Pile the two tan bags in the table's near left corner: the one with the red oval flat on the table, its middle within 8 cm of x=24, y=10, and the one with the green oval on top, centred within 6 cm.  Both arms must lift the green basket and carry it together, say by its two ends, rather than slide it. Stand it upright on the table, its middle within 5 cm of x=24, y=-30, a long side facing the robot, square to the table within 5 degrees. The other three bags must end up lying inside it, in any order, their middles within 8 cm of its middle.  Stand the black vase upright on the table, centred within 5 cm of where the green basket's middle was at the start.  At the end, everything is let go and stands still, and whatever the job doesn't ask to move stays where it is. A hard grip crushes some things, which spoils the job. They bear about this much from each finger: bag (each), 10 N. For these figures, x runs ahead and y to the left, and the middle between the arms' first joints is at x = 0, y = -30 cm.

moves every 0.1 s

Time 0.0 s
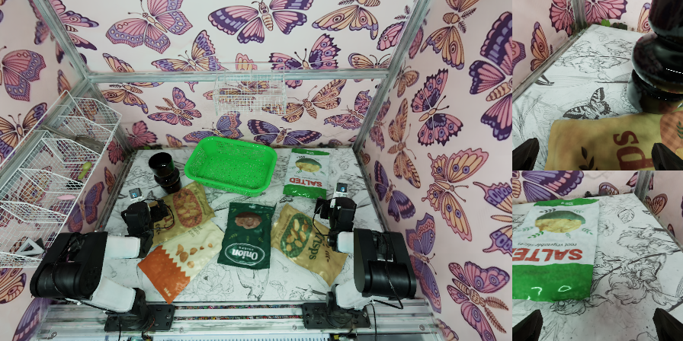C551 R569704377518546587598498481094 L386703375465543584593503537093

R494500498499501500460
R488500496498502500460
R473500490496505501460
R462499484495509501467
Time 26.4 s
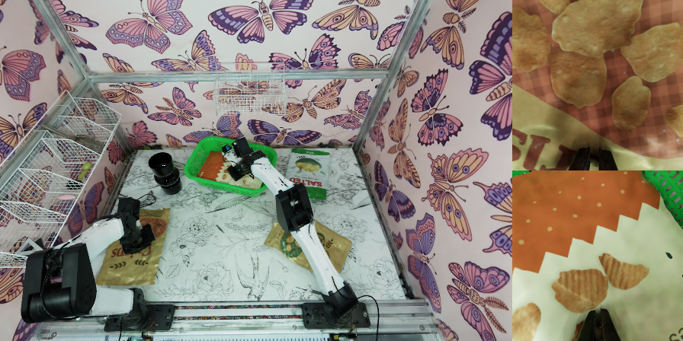C551 R468715421461582542572499570007 L390720339493599512586500550006

R499498499
R499498499
R499497499
R499496499
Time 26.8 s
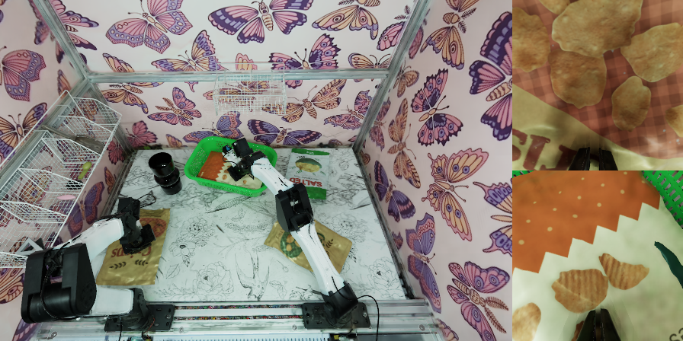C551 R468715421461582542572499569007 L390720339493599512586500550006

R499495499
R500496499
R500496500
R500495500500499501516 L500500500500500500516
R500495499500499501516 L500499500500500500516
R500488499500500500509 L501493500500501500509
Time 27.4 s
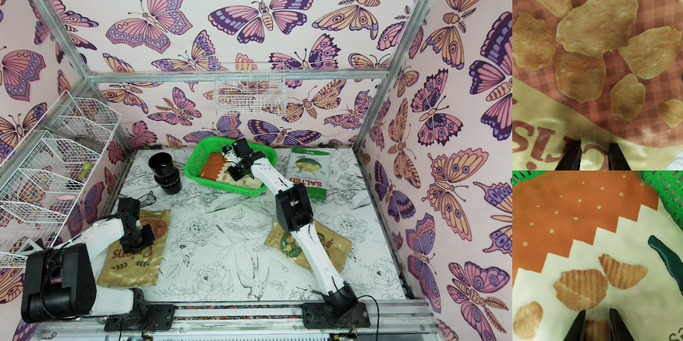C551 R468715421461582542572499569021 L390720339493599512586500550021

R500481499 L502486500
R507460498500502500500 L512472501501506500500
R515445498500505500500 L522458504503511501500
R535443490499511500500 L543456506505520501500
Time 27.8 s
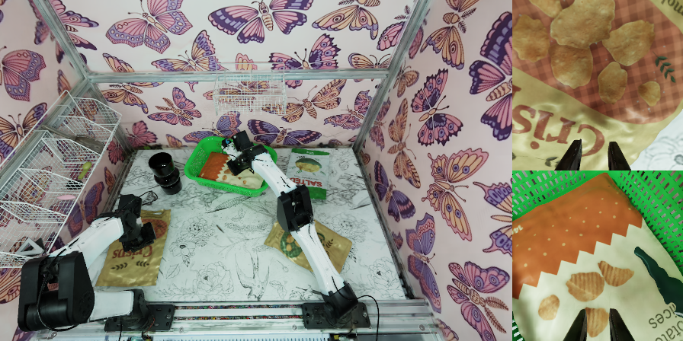C551 R469703421460581544573499568021 L394713339494599514590500543021

R553442485498516499500 L559462502504526501500
R572451482498523499500 L570477497502529501500
R577449491503527501500 L572485496503529501500
R576466494502528500500 L571491499505529500500
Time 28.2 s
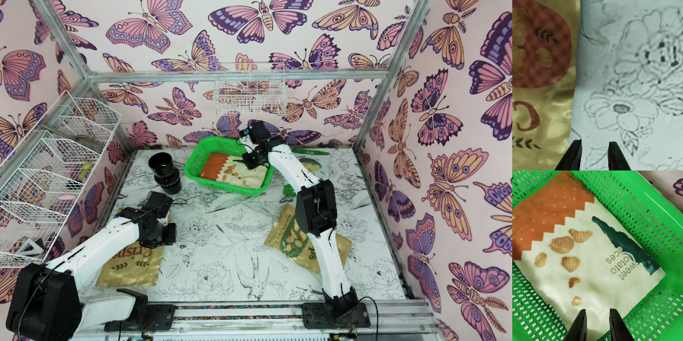C551 R491687413472583548585499552021 L418707338498598518600501507021

R572479498501527500500 L571494503506529499500
R568499501497526499500 L573496507506529498500
R568515501494525498500 L577497510507529497500
R572525501491526497500 L580496512509531495500
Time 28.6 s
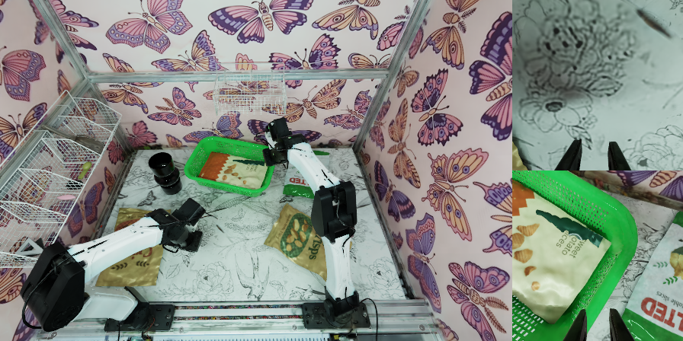C551 R513685413485585551596500528021 L440709335503598518596502472021

R577530498489527497500 L582495512509532494500
R575529496489526498500 L575495512508530493500
R571529494489524498500 L570494511507527493500
R552524493491518498500 L561492509506524493500
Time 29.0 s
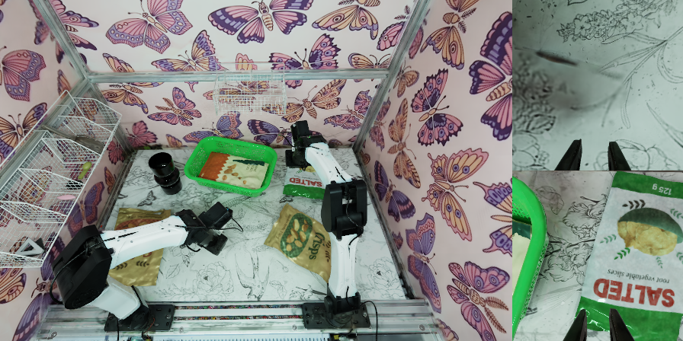C551 R536692413499589545600500502021 L461711336511597520583502444021

R535521494493513499500 L556490506505522493500
R518518494494507499500 L565489505504526492500
R507517494494504499500 L575489504504531492500
R504515495495502498500 L585489503503535492500
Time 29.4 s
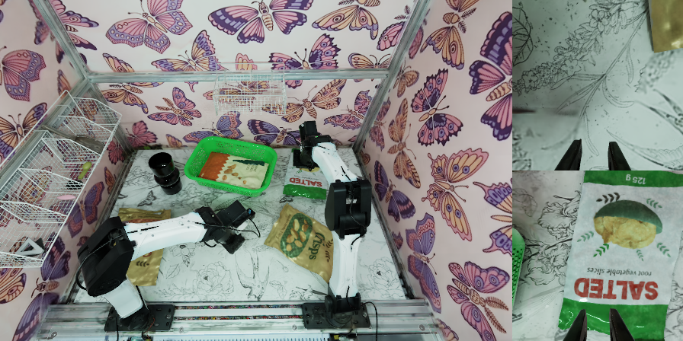C551 R542693412502590543600500494021 L479710337519596519566502425021

R503515495495502498500 L588489501503537492500
R503515496496501498500 L588489499502538492500
R504514496496501498500 L585490496501539492500
R503514497496501499500 L582493493500540493500
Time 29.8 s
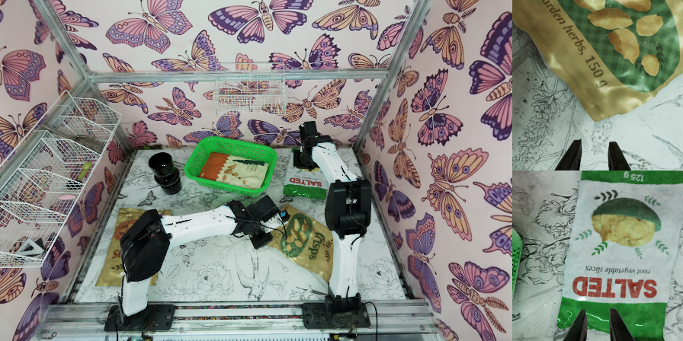C551 R543693412503591542600500494021 L506708339531594513536501407021

R502513497496501499500 L580495491499540494500
R501511498497500499500 L574498489499538495500
R500506498 L566500487498536496500
L545503485497528498500
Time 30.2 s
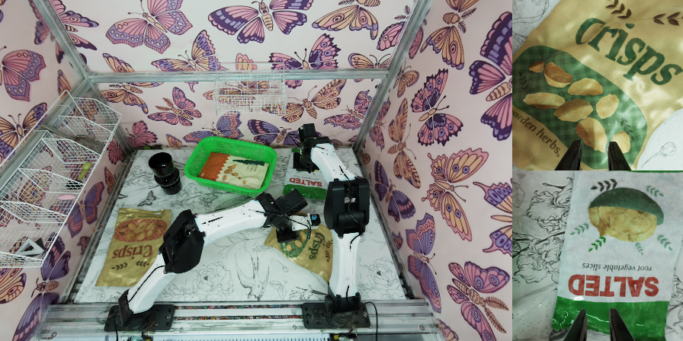C551 R543697411504592539600499493021 L530709341538592503502503400021

L528506484496521499500
R500498501 L510505483496513500500
R500498501 L506501485496509500500
R500498501 L506498488497506498500
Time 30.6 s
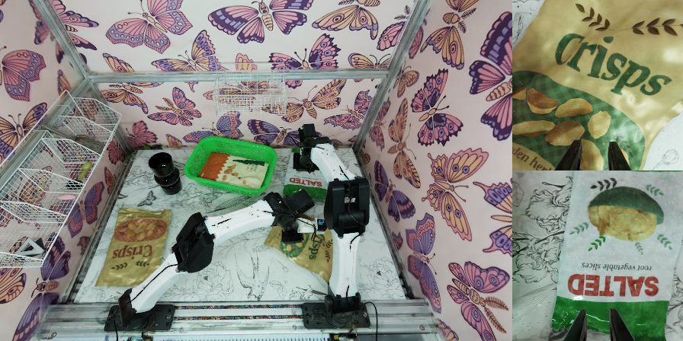C551 R543697411504592539600498493021 L533711339537593498491501400021

R500498501 L508497490497504498500
R500498501 L508497491497503497500
R500498501 L508497492497503497500
R499498501 L507498493498502497500
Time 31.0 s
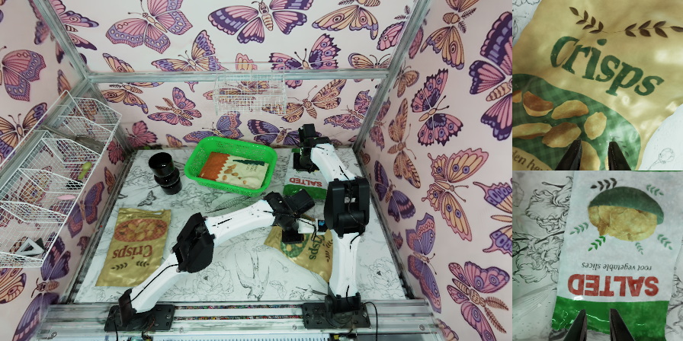C551 R543697411504592539600498493021 L533710337537593495489499401021

R499498501 L506498495
R500498501 L504499497
R500498501 L503499500
R500498501 L502500502
